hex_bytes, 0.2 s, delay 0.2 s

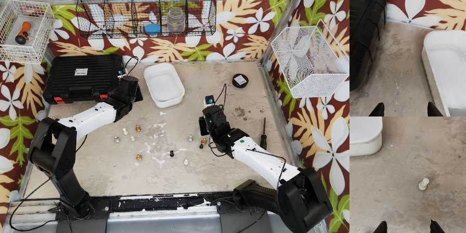R 131 770 432, -8 66 75, 98 -8 17, 45. L -196 759 574, -4 57 82, 98 -16 16, 45. Camera 899, -1 87 50, 100 1 0

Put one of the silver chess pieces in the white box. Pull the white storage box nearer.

7C07048328806D87A591684A9658848396E57A9911
